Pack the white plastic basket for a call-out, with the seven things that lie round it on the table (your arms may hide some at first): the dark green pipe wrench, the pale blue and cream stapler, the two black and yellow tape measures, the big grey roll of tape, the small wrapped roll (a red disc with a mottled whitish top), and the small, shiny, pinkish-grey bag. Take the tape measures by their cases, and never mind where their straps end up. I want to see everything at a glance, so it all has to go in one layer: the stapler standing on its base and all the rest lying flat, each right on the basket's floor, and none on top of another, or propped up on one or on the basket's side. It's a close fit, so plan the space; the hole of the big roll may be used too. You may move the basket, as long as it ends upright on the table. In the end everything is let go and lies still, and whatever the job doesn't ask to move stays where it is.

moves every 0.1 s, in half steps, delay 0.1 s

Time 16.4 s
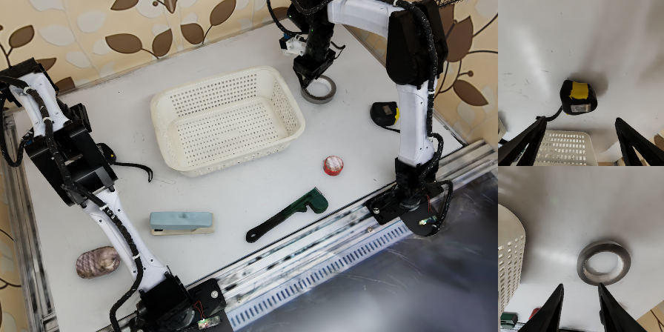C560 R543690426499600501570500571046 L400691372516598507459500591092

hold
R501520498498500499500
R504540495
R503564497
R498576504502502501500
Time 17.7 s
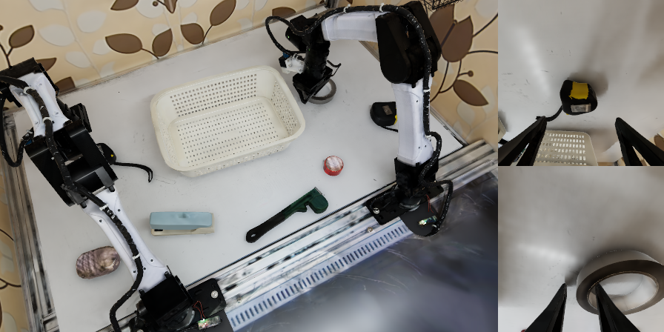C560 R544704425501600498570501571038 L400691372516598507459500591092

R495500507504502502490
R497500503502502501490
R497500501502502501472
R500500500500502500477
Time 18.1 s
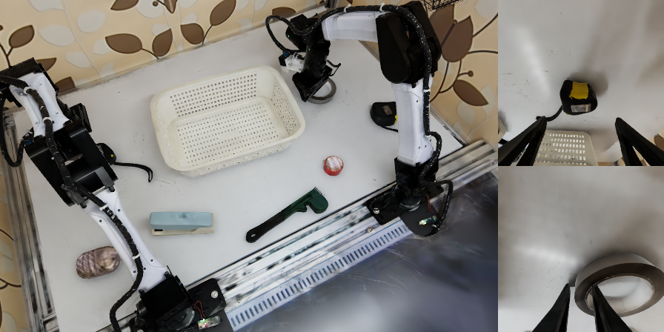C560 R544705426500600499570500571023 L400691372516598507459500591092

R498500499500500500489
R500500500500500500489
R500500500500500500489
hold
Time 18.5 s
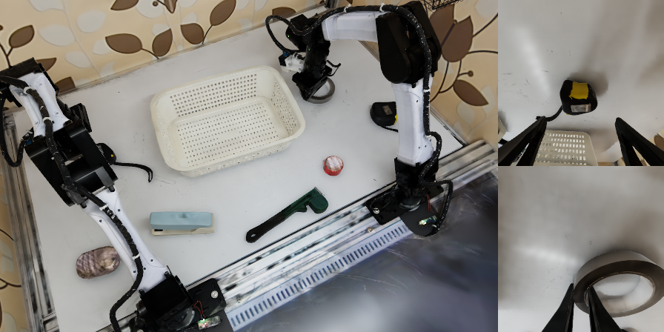C560 R544705426500600499570500571017 L400691372516598507459500591092

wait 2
R500478500
R500456500
R492412494500496500490
R482372490502490501490
R466342477505480504490
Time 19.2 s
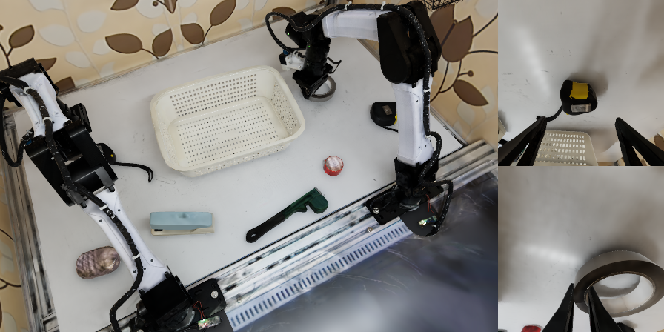C560 R543699426501600498570501571017 L400691372516598507459500591092

R457330458505470504490
R443340429510456508490
R437356411512446512490
R423384394516438513490
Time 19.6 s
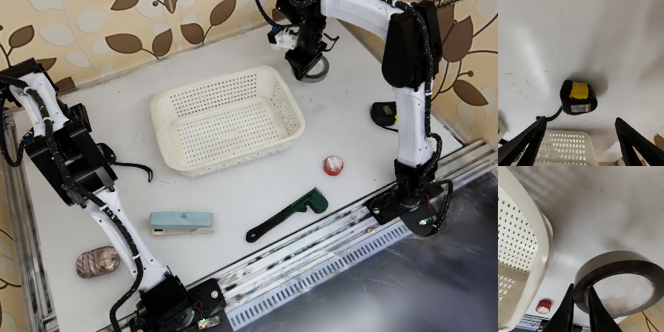C560 R534680422497600503560499580017 L400691372516598507459500591092

R406398393521434517490
R388418410517444516490
R381430426512456512490
R390456452504470506490
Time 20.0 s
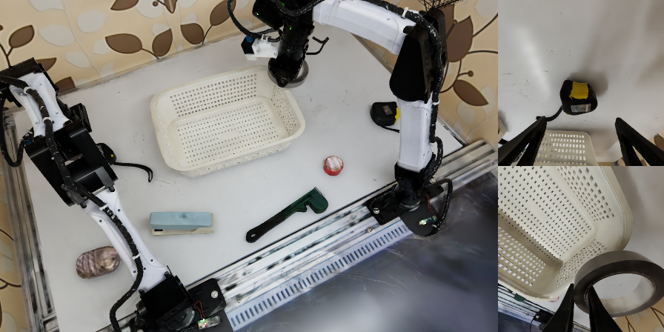C560 R518667405489599508533496594017 L400691372516598507459500591092

R406496461496478494490
R448552469488488482490
R478580474484492476490
R501584481486498477490
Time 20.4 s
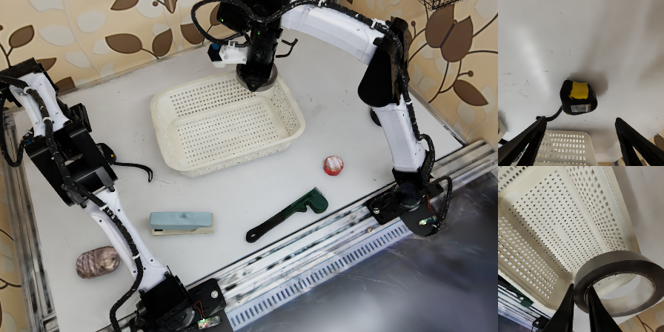C560 R502669400489599506521496598017 L400691372516598507459500591092

R505582489489500480490
R501566492492500488490
R495552496496500494490
R493526497
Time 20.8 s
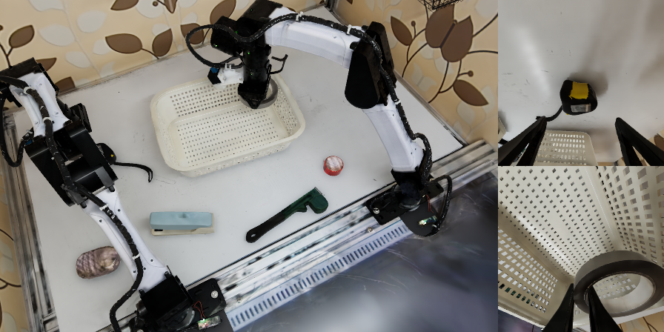C560 R504683398502600499520501598017 L400691372516598507459500591092

R490508498
R490500498
R493498497
R495498496
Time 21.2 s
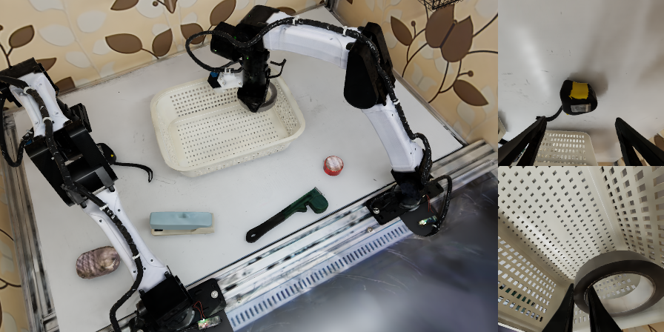C560 R503685399501600499521501598017 L400691372516598507459500591092

R495498496
R495496496
R497496497
R497496497
hold
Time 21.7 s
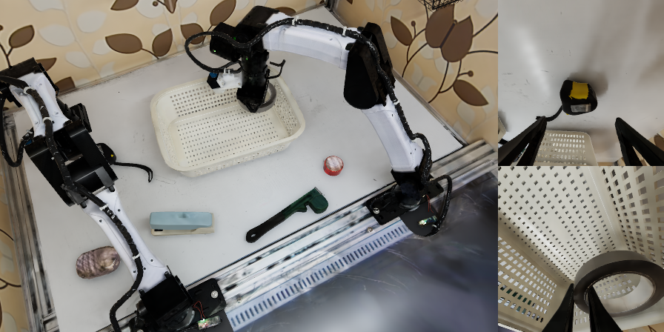C560 R503685398501600499520501598017 L400691372516598507459500591092

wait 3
R500516500 L502520501
R501534498 L506538500499498502500
R501558498 L510558502
R499566497 L506566511
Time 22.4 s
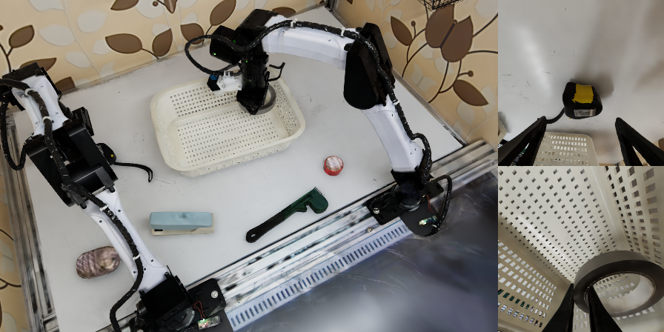C560 R504688398502600499520501598017 L401695370518598505459503591092

R492564503504500506490 L500556522506498507492
R487564505505500509490 L496542524508498508492
R488554508505500509490 L491522522508498508495
R486542507505500509490 L491510516507496505500
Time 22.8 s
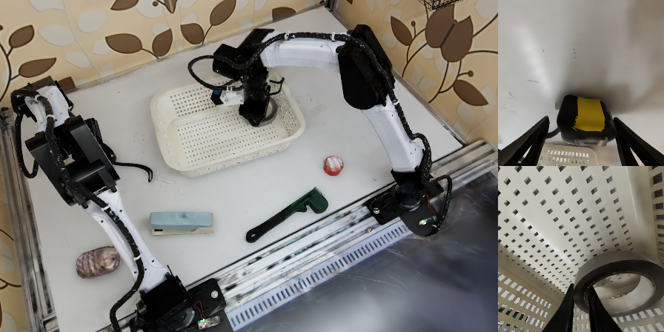C560 R505700397503600498520501598017 L403704371517598505460503592084

R488526508504500506490 L491504511505496504500
R491516505 L495504507
R497512503 L496502505
R500512500 L497502503
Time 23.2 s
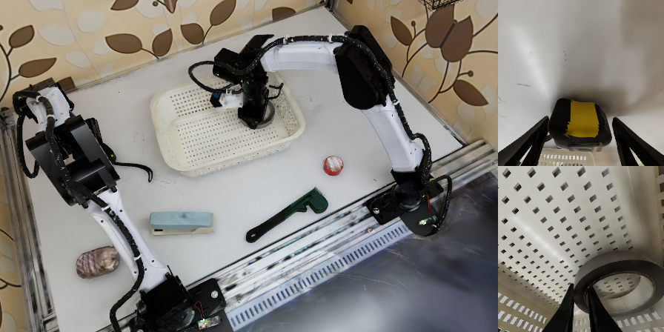C560 R503702398500600500520500598017 L402704372516598507459501591084

R502512501
R503512499
R505510498
R503506499
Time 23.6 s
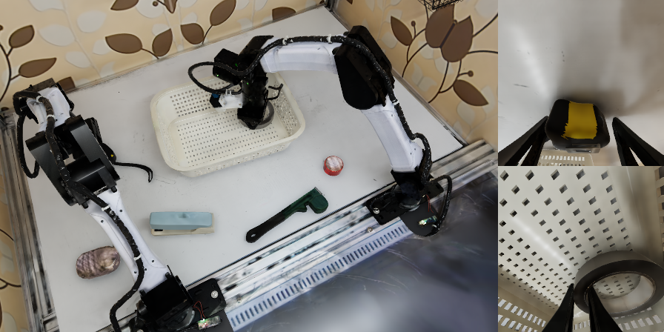C560 R503703398500600500520500598017 L402704372516598507458500591084

hold
hold
R502500501500500500518 L501500498500502500463
R502500501500500500518 L501500498500502500463
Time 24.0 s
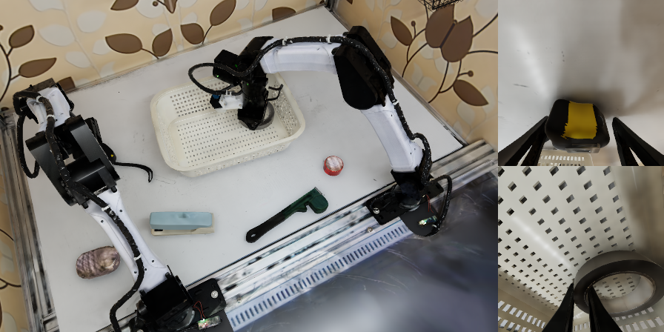C560 R503703398500600500520500598018 L402704372516598507458500591075

R502500501500500500514 L500500500500502500480
L500500500500502500483
R500476500 L500500500500502500483
R500454500 L500502500498500499483
R505420487499490502500 L503482499499504502490
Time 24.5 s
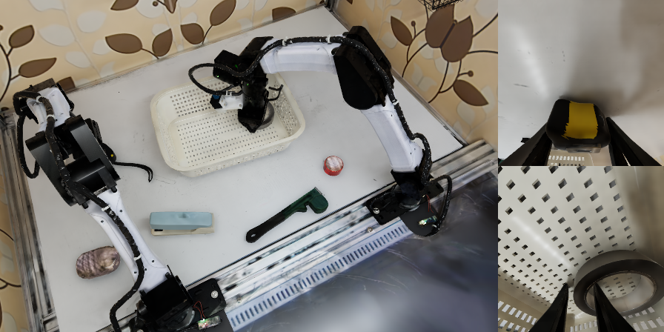C560 R503703398501600499520500598033 L402704372516598508458500591064

R507388477498482504500 L506462500501510503490
R522362453499472508500 L520432500503532508490
R530336434497464512500 L533404503510552513490
R544336410498466514505 L552376506514576519490
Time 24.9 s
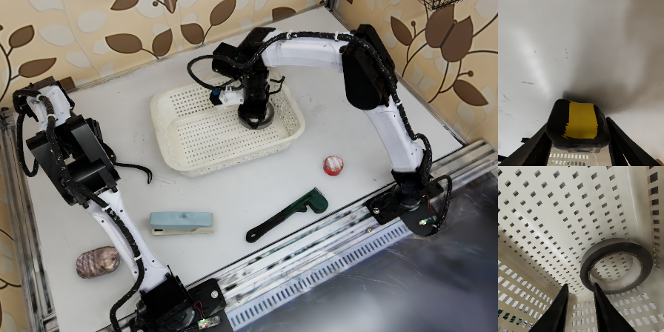C560 R504693395501600499514501599033 L403702371515599505465500594064

R557356389496470514505 L566362508517592522490
R571388371496474509506 L582372506515604526490
R577410363494476508500 L594388504513608525490
R574442360494470508507 L604410505511610526490
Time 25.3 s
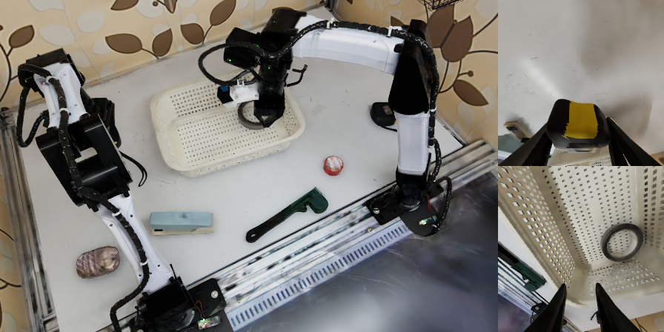C560 R512672378495600500498500600040 L415682374508599510508490599064

R568468359495466511505 L614430502506610526490
R556512365495456513507 L608448500504610528490
R538542373493450517500 L599456502502608527490
R521564387494446519506 L582468502500608526490
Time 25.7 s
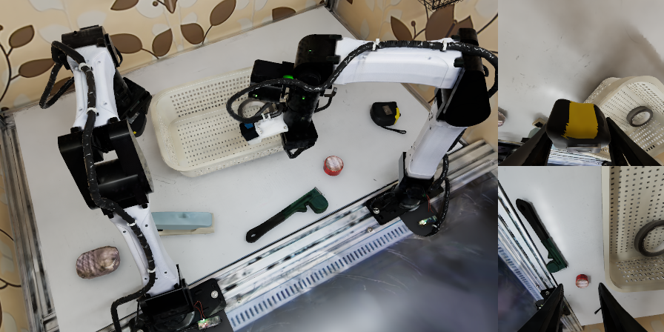C560 R524671355495600497477501597048 L435670374502599512561490578064

R506572396494442524500 L569474501497608527490
R492562416494450526500 L561480499496608526490
R481552431493458527500 L558482501496610526490
R468534456494474526500 L558480502494606524490
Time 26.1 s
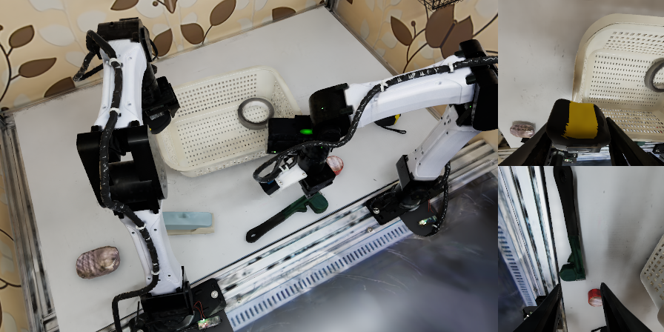C560 R531686339496600494452503587052 L448667374497600509594499535064

R466524473494484524500 L558476502495604522490
R468504484494492519500 L545480506495592517490
R476496490494494515500 L536488508496584516490
R482490490495494511500 L523510507488576512490
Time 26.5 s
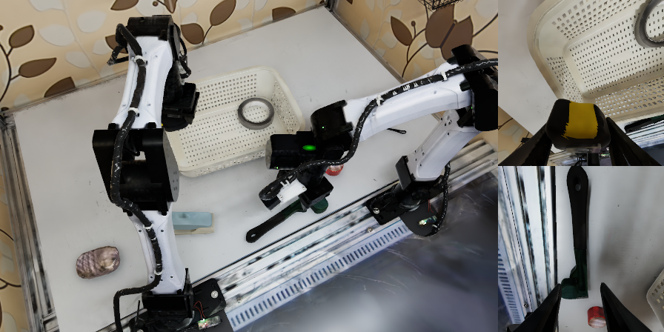C560 R528692336489599493446500584052 L459665373493599507598508481064

R490492492495494507500 L518534510482572512490
R493492491495494507500 L509562510474570511490
R495492491496494505500 L505588513468570508490
R497492492496496505500 L502598512467562506490
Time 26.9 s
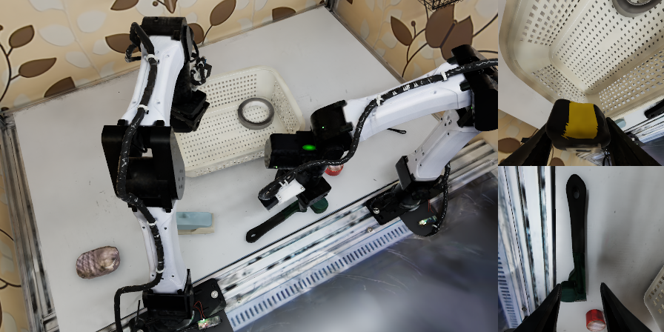C560 R527692335487599492445500583052 L461671373490599500585509448064

R498492495 L498598510468556504490
R499492497 L499582508478540502490
R499494497 L500570506487526501490
R500496500 L501546507494514500490
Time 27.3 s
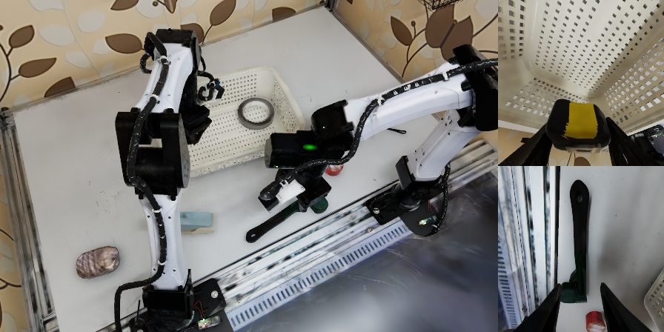C560 R527691335486599490443500582052 L460682372488599489572501431064

L502530510497508501490
L502520512
L502520510
L502520505
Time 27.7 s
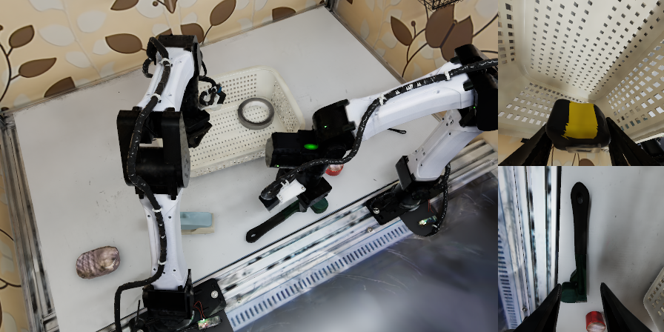C560 R527691335486598490443500582052 L460684373487599490570502429064

L502520505
L503518503
L502516501
L502508501
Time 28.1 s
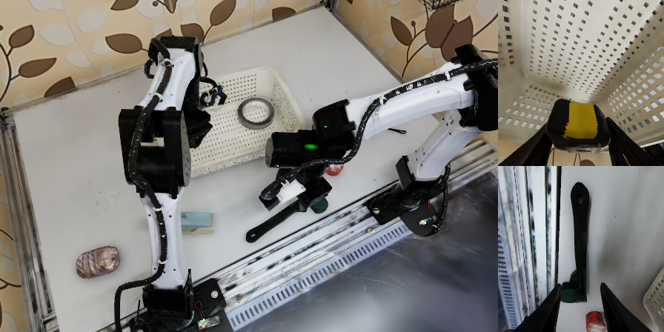C560 R527691335486598490443500582052 L461686373487598489570501428064

hold
hold
hold
R497518497 L499514497
R494538493 L498532495
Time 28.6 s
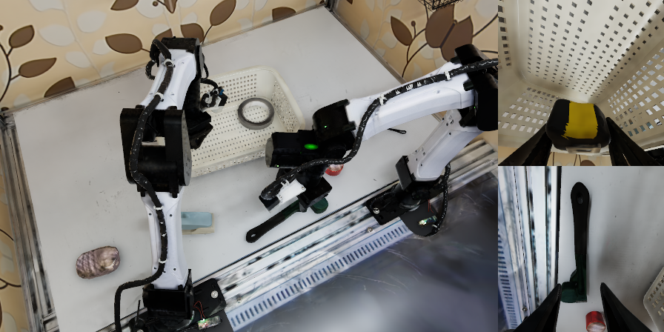C560 R527691335485598490443500582052 L461686374487598489570501428064

R491560490 L498552495
R485574489 L497556501
R482568490 L498554510507500499490
R481554494 L498556514507500499490
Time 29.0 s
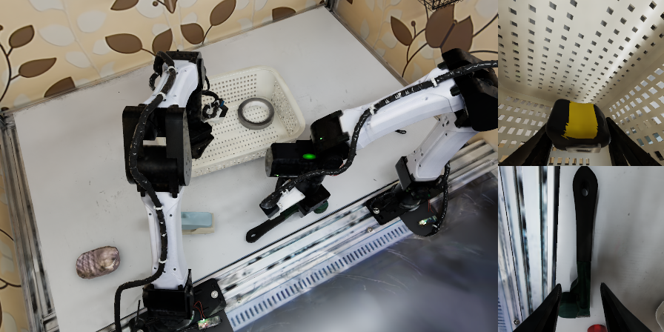C560 R528699334487599490442500582052 L461695371487598485569499428064

R483530495 L498548514507500499490
R486516496 L498542514
R492510499 L498526510
R496510498 L499512508
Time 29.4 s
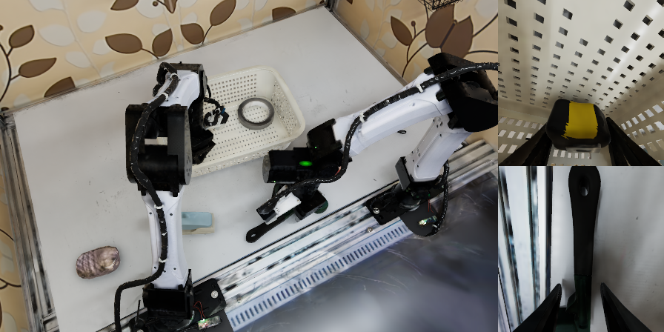C560 R526703333484598490442499582052 L461702372487598487569500428064

R500512500 L498504506
R500512500 L498502504
R500510500
R500506500
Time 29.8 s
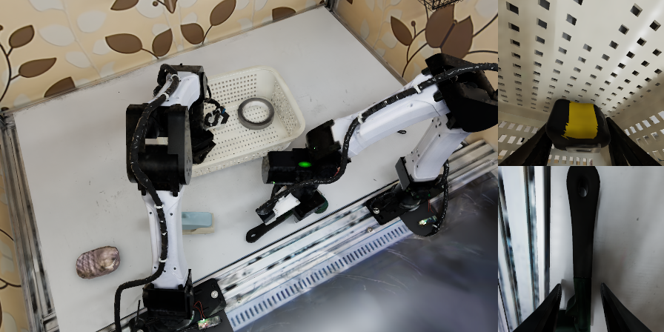C560 R525704333485598490443500582052 L461703373487598489569501428064

R499502502500500500487
R499498502500500500487 L500502500
R499498502500500500492
hold
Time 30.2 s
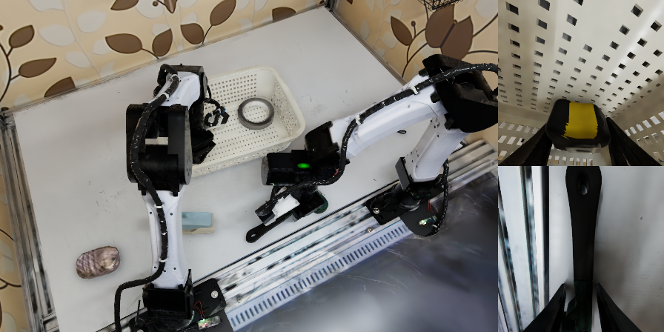C560 R525704333486598490443500582040 L461703373487598489569501428064

hold
hold
R499500502500500500472 L500500500500500500518
R499500502500500500472 L498500499500500500518
R498500499500500500484 L500500500500500500514
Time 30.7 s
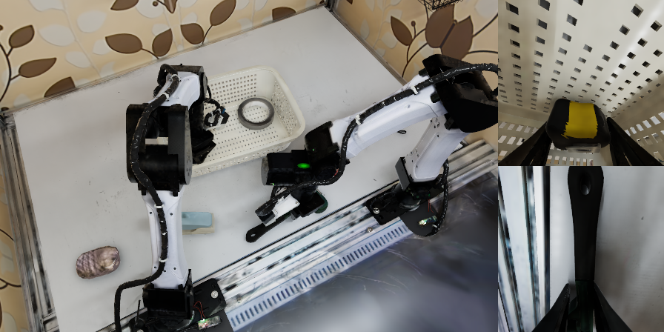C560 R525704332486598489443501582029 L461703373487598489569501428073

R497500501502500501484
R497500501502500501484 L500480500
L498460499
R498478504 L501428498502498501500
R498456504 L501404498504498500500
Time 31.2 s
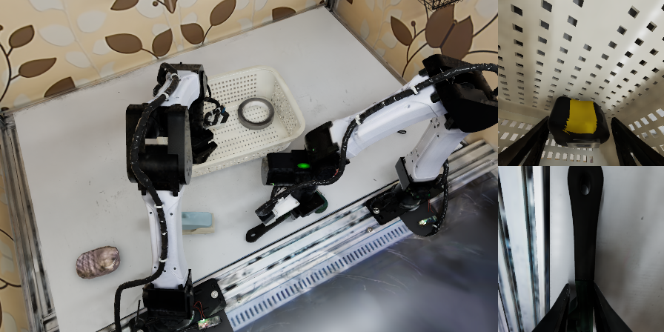C560 R525704333486598490443500582029 L461700374487598489569501428081

R495412513 L500378494514496502500
R487372521 L498356488523492501500
R475342533499500508490 L492350473530482502500
R476330542498498510490 L484354465536470502500
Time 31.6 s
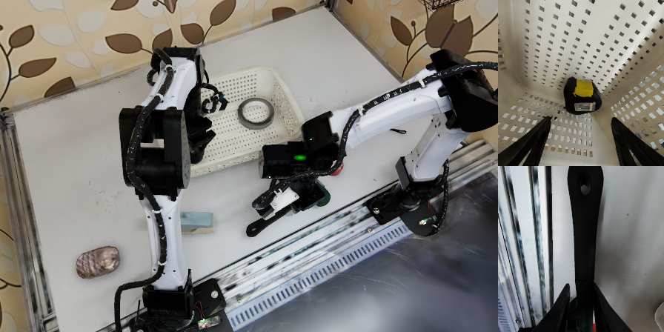C560 R525695335489599491444501583029 L461687374487599494570505429081

R478350562498502506490 L473392439535454499500
R487376579498504499490 L460430414529440497500
R482414599497508497490 L443464394530422495495
R472446610496510494490 L433474392535410493495
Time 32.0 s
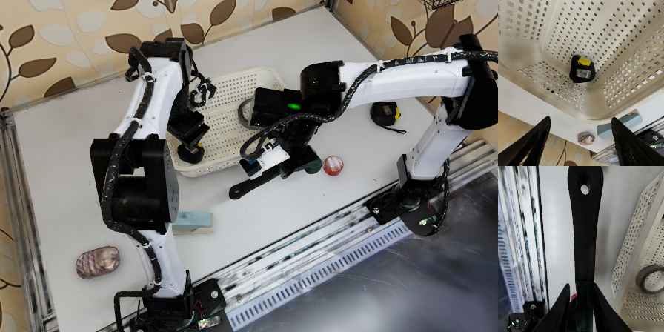C560 R517673347483598494450497586029 L457672362487599506582514445080

R461466620495512496490 L430474386543402490495
R449470626496512500490 L428470387548396488500
R447466617496512505490 L434472394549400486500
R450464605495510507490 L441476404546408484500
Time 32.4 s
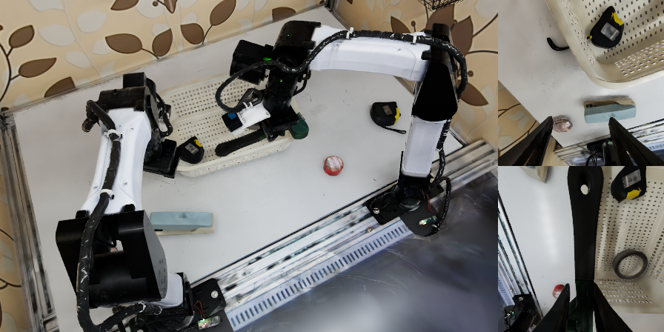C560 R508670373487599496462499593029 L444669337484597516599517498074

R459486583495508507490 L454484422538422481500
R468510567495508507490 L462488434534436482500
R481546535493506506490 L475490455526452485495
R483568515495506507490 L484492470522466488495
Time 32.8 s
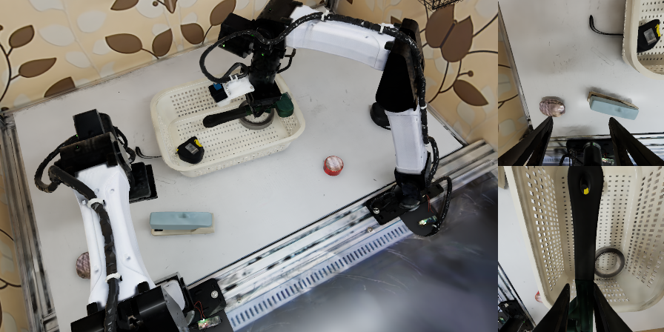C560 R504672386488599497469499595029 L437667324482595524594509534073

R482576501497504512490 L496494490516480492500
R481574499497504512490 L501498498511490494500
R473550502499504517490 L505496504509496495500
R468530504501504518490 L502496505508496497500
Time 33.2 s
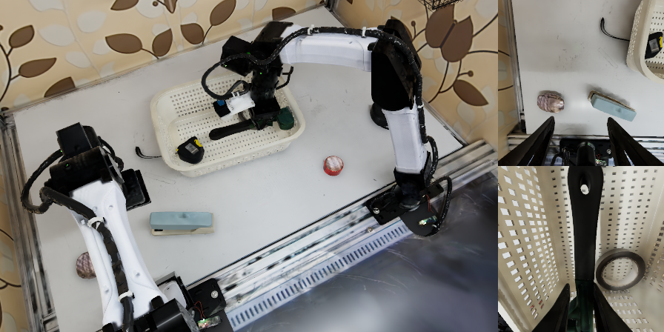C560 R505688387492600495471502596029 L436667321483595527590504543070

R469508502501502518490 L500496504507496499500
R474496500500502515490 L500496504507496499500
R481488499499502513490 L498496504506496500500
R484488496498502510490 L498496504506496500500
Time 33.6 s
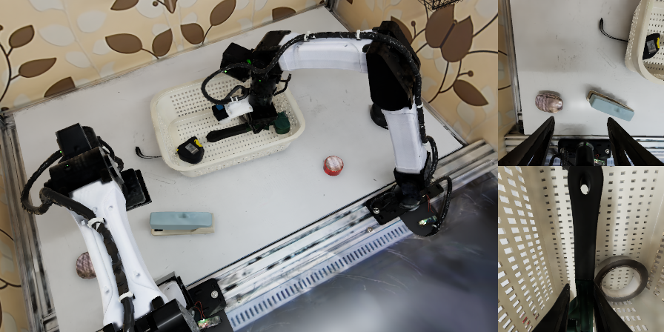C560 R503691388488599497471500596029 L436667321484595528590502544070

R490488494496500509490 L498496504
R490488494496500509490
R492488494497500507490
R492486494498500506490
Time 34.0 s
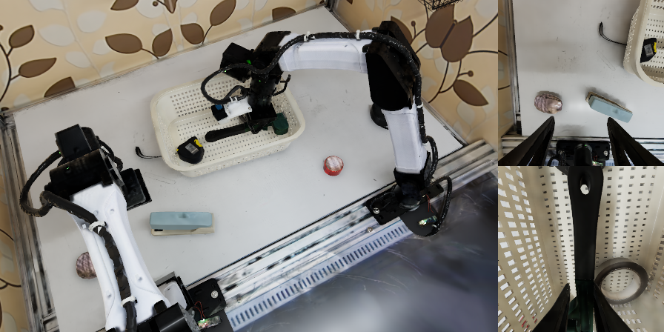C560 R502692388486599496472500596029 L436666322484594530589501545070

R494486498
R496486500
R497486501
R497486501
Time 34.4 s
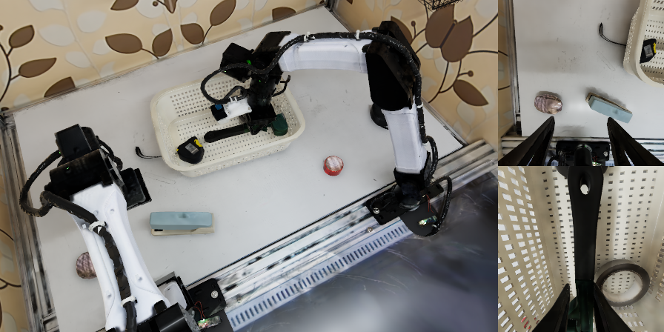C560 R502692387485599495472501596029 L436666322483594530589501546070

R497486503
R497488503
R497488503
R497488501
R497488501
R499492502
hold
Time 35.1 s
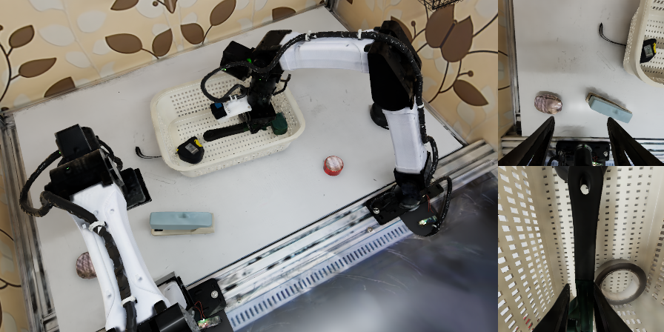C560 R502690387484599495472500596029 L436666322483594530589501546070

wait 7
R502522501
R503540499500498500490
R503562499
R503578497
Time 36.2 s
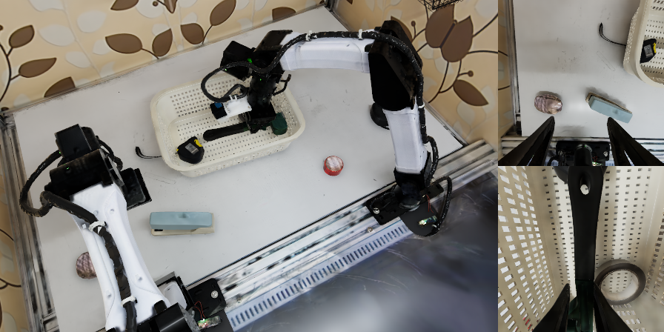C560 R502692387483599495472500596029 L436666322483594530589501546070

R500572500
R497566501
R495554502
R499548502
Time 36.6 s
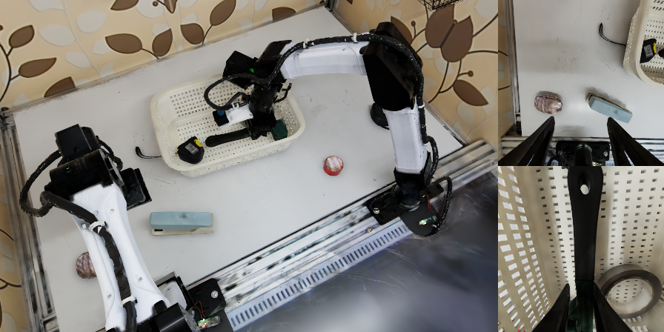C560 R502697387482598496472499596029 L436666322483594530589501546070

R503544499
R508544497496498494490
R510544496497498492490
R510544496497498492490
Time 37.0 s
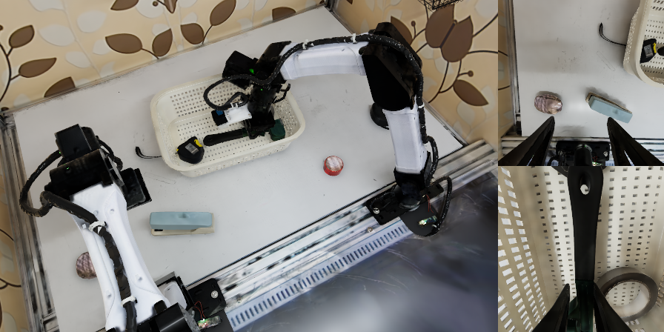C560 R501698388481598497472498596029 L436666322483594530589501546070

R510538496497498492490
R505522498
R502506501500498500514 L504504500495514502500
R499498502500498500508 L511508500490528504500
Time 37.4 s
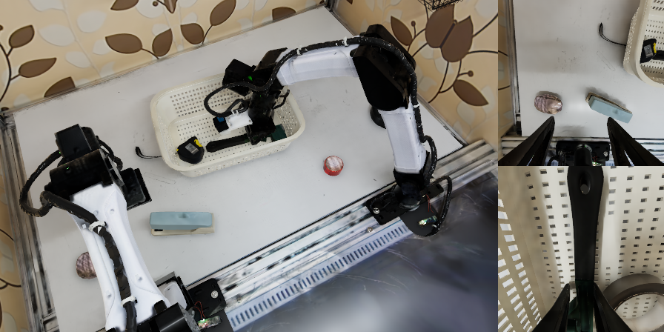C560 R502703387484599495471500596030 L436666322483594530589501545070

R502498501500500500506 L521514502482554508500
R504498500 L530522502476576510500
R504476500 L536524502473596508500
R504456500 L539526501472608510500
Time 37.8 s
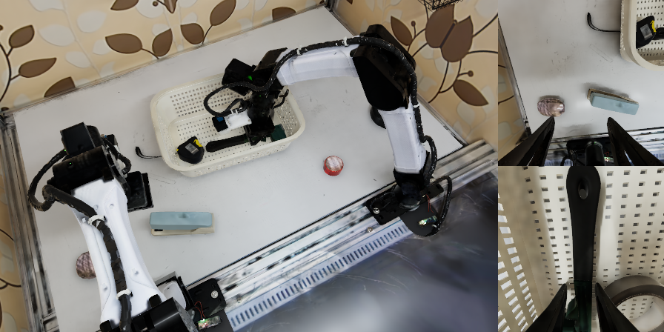C560 R501703387483598495471499596037 L438668322487596526597507523070

R515424500 L542526503474616506500
R526400500 L546524504477622503500
R549376501501504498500 L548522505480624500500
R566364502501508498500 L550522504484626498500
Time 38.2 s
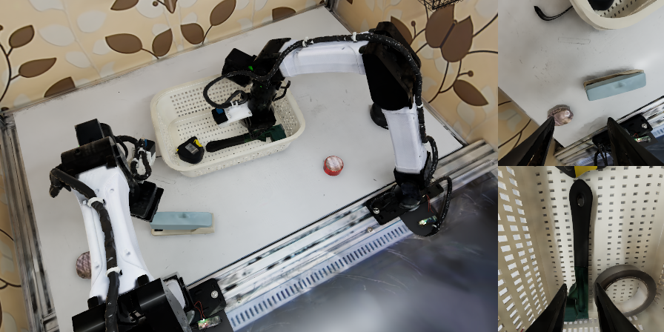C560 R502691388482598496472498596037 L443674322496599516592510462070

R595376501503524493507 L550520504487626495495
R619396500506540490507 L550520504489626491495
R646418503509562489515 L550520504492622488500
R667438505514582488512 L550520504494618484500
